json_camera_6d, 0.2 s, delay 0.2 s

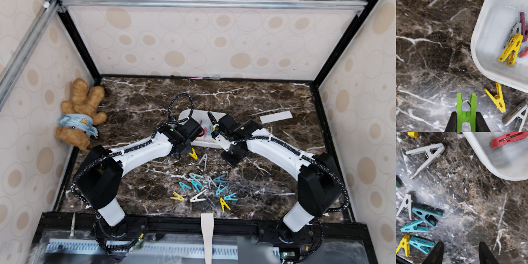R 134 106 930, -3 41 91, 72 -62 30, 42. L -84 60 962, -10 9 99, 98 -17 11, 17. Camera 961, 0 -50 -87
{"right": {"position": [0.134, 0.106, 0.930], "rotation": [-0.689, -0.669, 0.280, 0.725, -0.620, 0.301], "gripper": 0.042}, "left": {"position": [-0.084, 0.060, 0.962], "rotation": [-0.182, -0.981, 0.067, 0.979, -0.174, 0.110], "gripper": 0.017}}

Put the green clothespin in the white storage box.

{"right": {"position": [0.135, 0.195, 0.905], "rotation": [-0.995, -0.103, 0.013, 0.098, -0.885, 0.455], "gripper": 0.047}, "left": {"position": [-0.046, -0.023, 0.974], "rotation": [-0.247, -0.924, 0.293, 0.968, -0.249, 0.031], "gripper": 0.000}}
